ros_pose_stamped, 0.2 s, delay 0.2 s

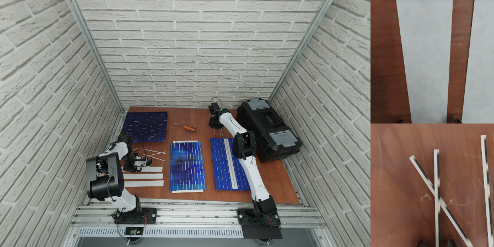R 571 -164 14, 36 -13 -92, -30 -95 1, 21. L 243 365 22, -1 0 -100, -100 0 1, 42. Camera -122 63 878, 64 0 -77, 1 -100 0
right_pose: {position: {x: 0.5713, y: -0.1637, z: 0.0143}, orientation: {x: 0.969, y: -0.150, z: 0.191, w: 0.036}}
right_gripper: {position: 0.0207}
left_pose: {position: {x: 0.2426, y: 0.3652, z: 0.0217}, orientation: {x: 0.706, y: -0.708, z: -0.004, w: 0.001}}
left_gripper: {position: 0.0416}

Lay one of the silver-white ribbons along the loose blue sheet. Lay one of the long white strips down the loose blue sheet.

right_pose: {position: {x: 0.5704, y: -0.1646, z: 0.0025}, orientation: {x: 0.970, y: -0.150, z: 0.189, w: 0.037}}
right_gripper: {position: 0.0202}
left_pose: {position: {x: 0.2445, y: 0.3662, z: 0.0069}, orientation: {x: 0.711, y: -0.703, z: -0.005, w: 0.004}}
left_gripper: {position: 0.0423}
